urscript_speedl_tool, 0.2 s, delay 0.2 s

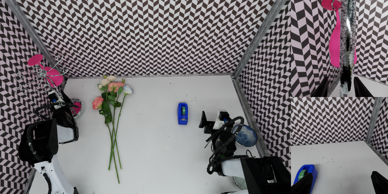R 297 722 373, 10 10 99, 99 0 -11, 93. L -485 693 495, -48 -18 86, 87 0 49, 40. Camera 868, -4 83 55, 100 4 0

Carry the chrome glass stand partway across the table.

speedl(in_tool([0.000, 0.000, 0.000, 0.00, 0.00, 0.00]), a=5) # right
rq_move(0) # right
speedl(in_tool([0.000, 0.000, 0.000, 0.00, 0.00, 0.00]), a=5) # left
rq_move(147) # left
